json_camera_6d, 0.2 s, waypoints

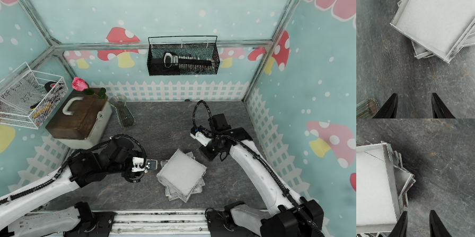R 118 152 684, -28 39 88, 68 -57 46, 29. L -147 189 636, 46 19 86, -2 98 -21, 43. Camera 796, 0 -62 -78
{"right": {"position": [0.118, 0.152, 0.684], "rotation": [-0.677, -0.728, 0.108, 0.682, -0.566, 0.463], "gripper": 0.029}, "left": {"position": [-0.147, 0.189, 0.636], "rotation": [0.885, -0.077, -0.459, -0.022, 0.978, -0.206], "gripper": 0.043}}

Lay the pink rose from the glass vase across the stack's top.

{"right": {"position": [0.137, 0.141, 0.677], "rotation": [-0.650, -0.753, 0.106, 0.709, -0.550, 0.442], "gripper": 0.030}, "left": {"position": [-0.165, 0.152, 0.649], "rotation": [0.797, -0.230, -0.559, 0.195, 0.973, -0.121], "gripper": 0.048}}
